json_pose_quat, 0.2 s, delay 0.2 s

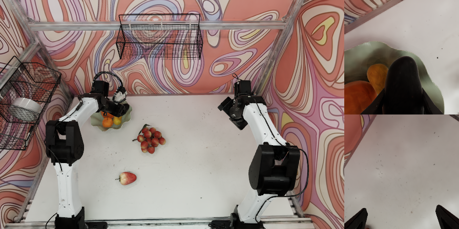R 437 -325 179, 48 -2 -88, -65 -68 -34, 95. L 559 218 85, 46 -30 -84, -53 -85 1, 43. Camera -114 -57 883, 63 0 -78, -1 -100 -1
{"right": {"position": [0.437, -0.325, 0.179], "rotation": [0.092, -0.886, 0.392, -0.229], "gripper": 0.095}, "left": {"position": [0.559, 0.218, 0.085], "rotation": [0.083, 0.922, -0.263, 0.272], "gripper": 0.043}}

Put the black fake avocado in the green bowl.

{"left": {"position": [0.558, 0.218, 0.090], "rotation": [0.085, 0.923, -0.264, 0.267], "gripper": 0.060}}
